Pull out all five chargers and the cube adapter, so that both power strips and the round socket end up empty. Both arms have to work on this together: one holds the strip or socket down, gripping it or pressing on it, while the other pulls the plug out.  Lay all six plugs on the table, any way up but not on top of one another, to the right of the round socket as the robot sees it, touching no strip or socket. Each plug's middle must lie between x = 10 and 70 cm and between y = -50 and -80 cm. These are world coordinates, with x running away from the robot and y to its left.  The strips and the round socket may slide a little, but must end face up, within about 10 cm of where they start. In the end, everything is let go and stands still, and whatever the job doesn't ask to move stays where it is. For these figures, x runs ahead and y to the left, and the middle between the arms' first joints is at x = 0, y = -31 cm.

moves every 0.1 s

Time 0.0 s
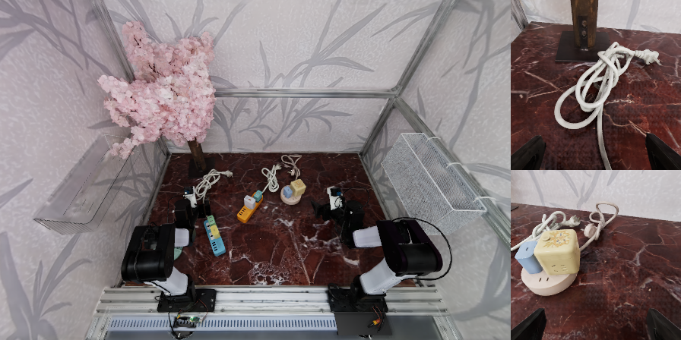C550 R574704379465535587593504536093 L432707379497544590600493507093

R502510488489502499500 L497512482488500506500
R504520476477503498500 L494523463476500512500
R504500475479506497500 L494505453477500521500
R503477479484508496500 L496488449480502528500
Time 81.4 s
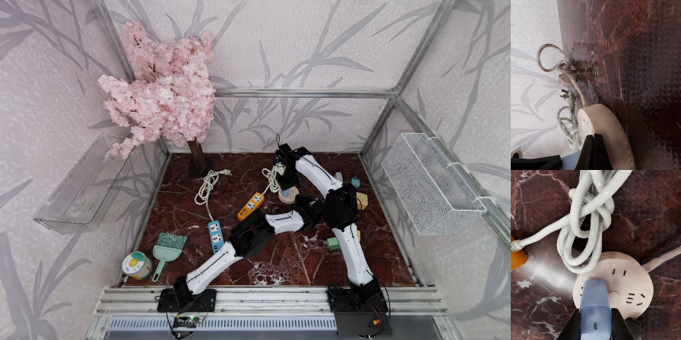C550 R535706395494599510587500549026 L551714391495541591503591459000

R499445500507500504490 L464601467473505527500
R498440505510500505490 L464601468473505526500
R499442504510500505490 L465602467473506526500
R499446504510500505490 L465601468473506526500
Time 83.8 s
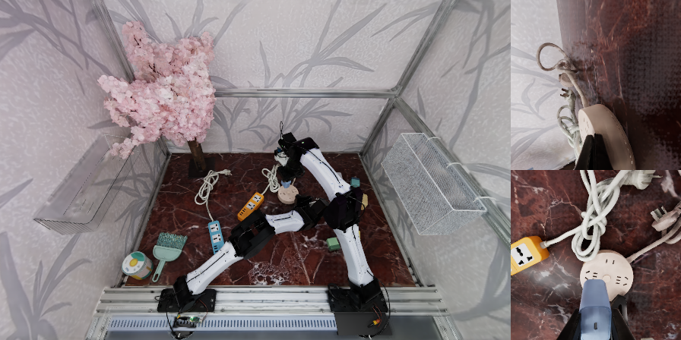C550 R534690396490598518587500549026 L551714391494541591503591459000

R500504500 L465601468473506526500
L465601468473506526500
L465601468473506526500
L465601468473506526500
R500494514508502504490 L470586474477505522500
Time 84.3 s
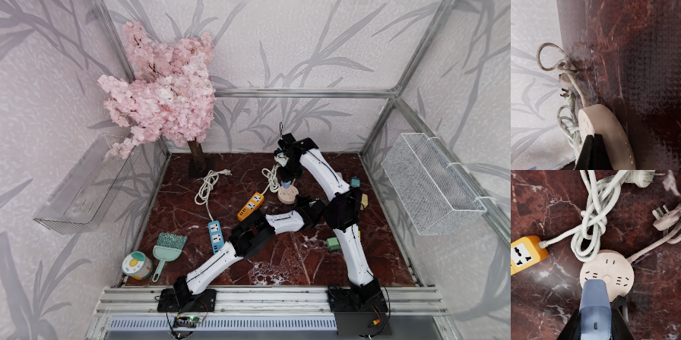C550 R534691396490598518587500549026 L551714391494541591503591459000

R499487528517504507490 L475572479482503519500
R510479527522507508490 L481549486488501514500
R519459524527508509490 L486526494494499509500
R532442522532511511490 L485506494498497505500
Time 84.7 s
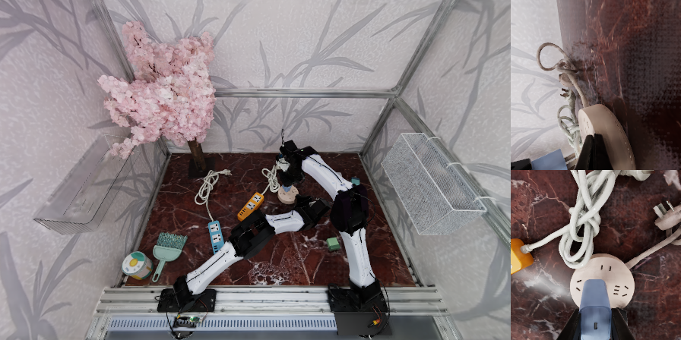C550 R537697397490596525588497547026 L551714391494541591503591459000

R538435524536513512490 L484486494501496501500
R545440522537514512490 L471471481500496501500
R548446521538515512490 L460457469500497502500
R554451518539515512490 L456448463
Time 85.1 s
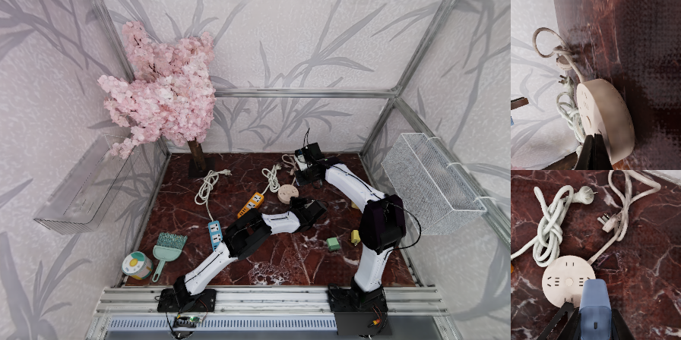C550 R553689397488586550594493534026 L542711386491543590501590457000

R558451516540516512490 L459444462502498500500
R561452514542516512490 L470457470
R561452514543516512490 L475475478
R558459511542514510490 L481491488500498503500
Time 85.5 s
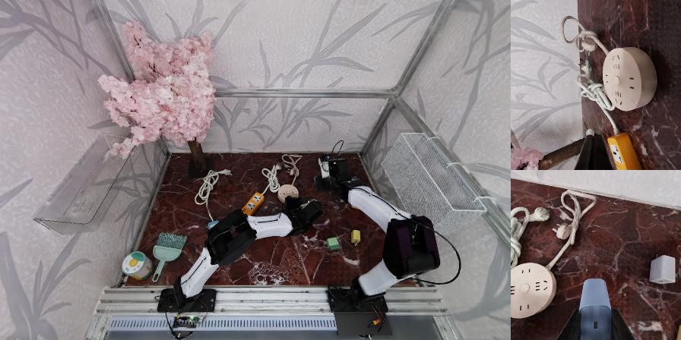C550 R575689394494569572599493515026 L536697377493541591504591459000

R554463511541513509490 L484500493499498504500
R547470510538511508490 L487498495500498504500
R542475509536509507490 L489494496500498503500
R534485508532508506490 L489494496500498503500
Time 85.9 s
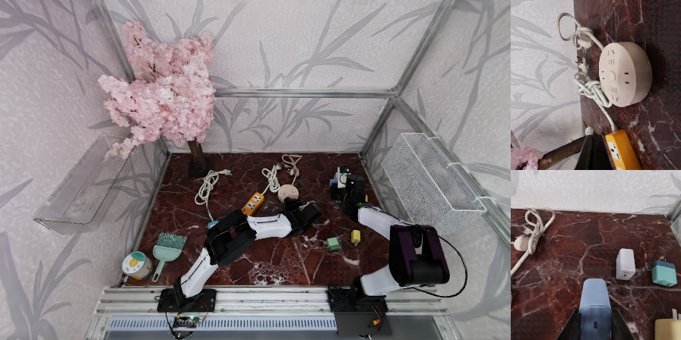C550 R592694392503551586600495499026 L535699377492542591503591458000

R529495507528506505490 L489494497500498503500
R520513505519505504490 L490494497
R515525502513503503490 L493494498
R509521502510502503490 L496496499
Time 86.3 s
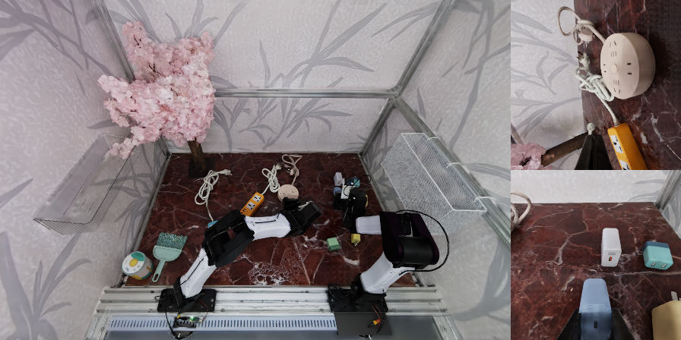C550 R599710390508548587600497493026 L532697376490541591502591459000

R506515503508501503490 L498499500
R504502506509501502490
R503505502504500502490 L500502500
R502505498502500502490
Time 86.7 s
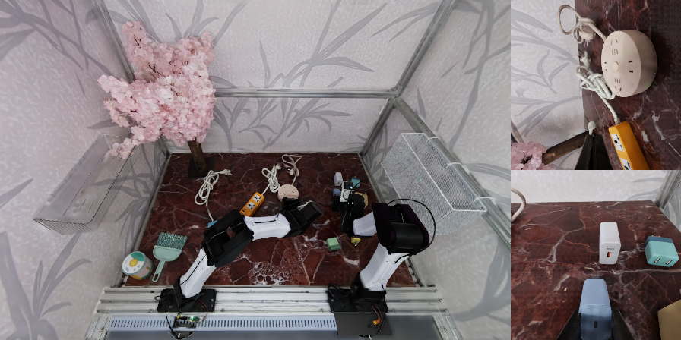C550 R600713391508543590600498492026 L532697376490541591502591459000

R502505496
R501504496
R501504496
R501504496
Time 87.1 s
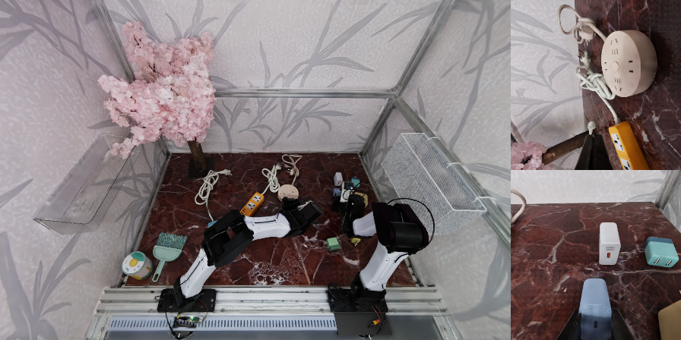C550 R600713391508542591600498492026 L532697376490541591502591459000

R501504496
R501504497499501502519
R501503497498501501519
R500503498498501501517
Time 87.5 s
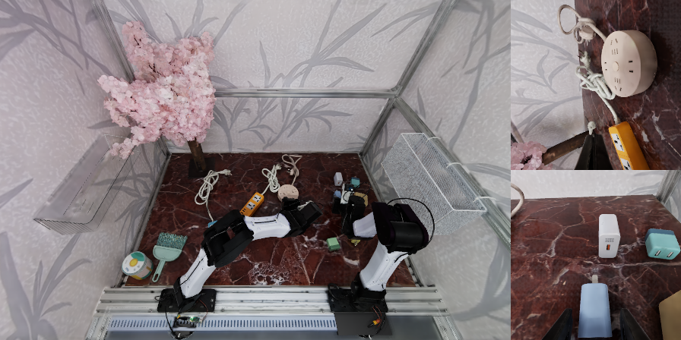C550 R600716389507545589600500492044 L532697376490541591502591459000

R500496502
R501490505504500500500
R501489505504500499500
R501489505504500499500
R500490505504500499500
R500490505504500499500
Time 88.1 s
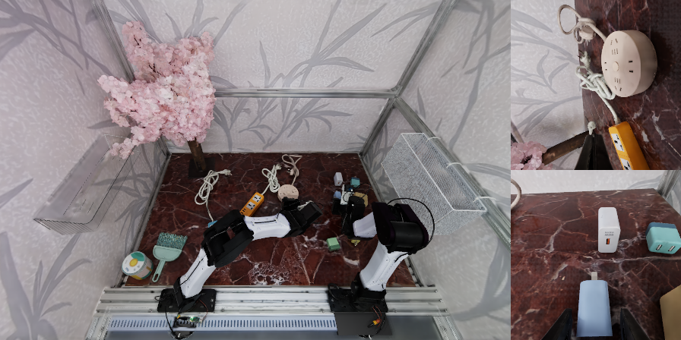C550 R600717389508546588600500491044 L532697376490541591502591459000

R500490505504500499500
R500491504503500500500
R500493504
R500494503
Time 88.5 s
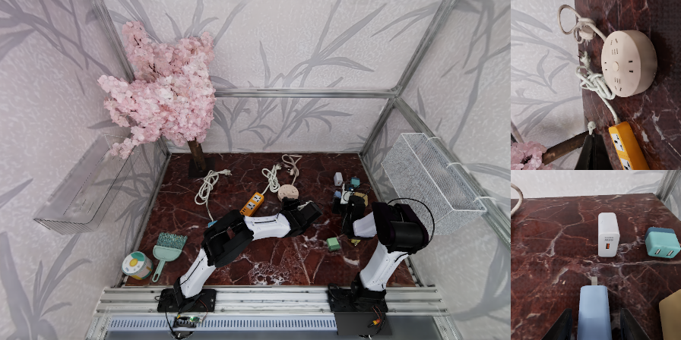C550 R600715390508544589600500491044 L532697376490541591502591459000

R500496502
R500497501
hold
hold
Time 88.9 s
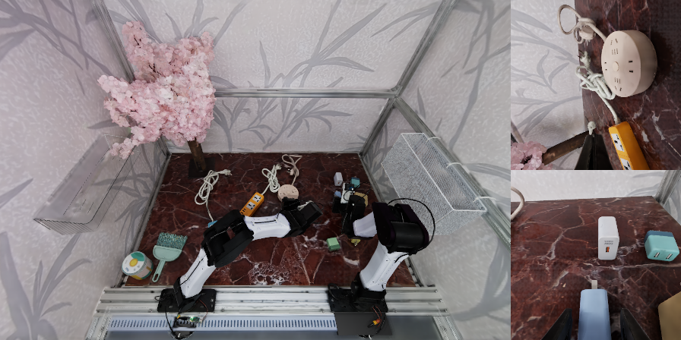C550 R600714390508543590600500491044 L532697376490541591502591459000

hold
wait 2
R499508490492500500500
R498515480484500501500
R498499475485500501500 L500501500500500500540
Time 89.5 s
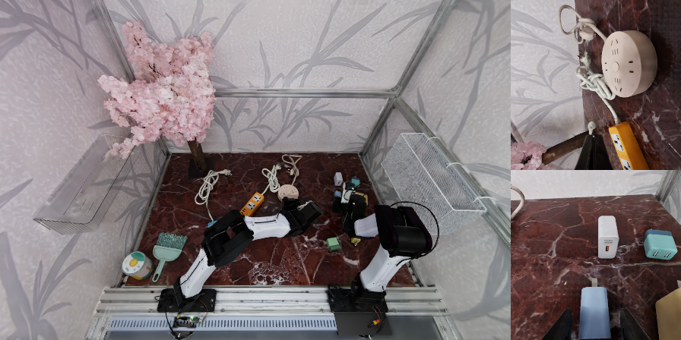C550 R600713389507547588600500491044 L532697376490541591502591459008

R498484473488500501500 L500501500500500500540
R498465477495500500500 L500501500500500500534
R499457481500500500500 L500501500500500500511
R499469486500500500500 L500501499500500500506
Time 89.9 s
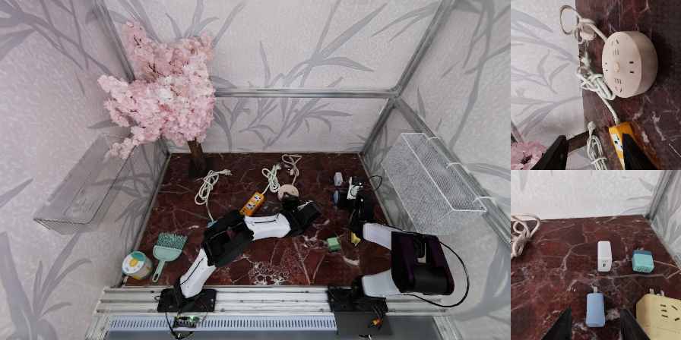C550 R600694384508541591600500492044 L532697376490541591502591459050

R499481491499500500500
R499500494496500500500
R500510495494500500500
R500513496494500501500
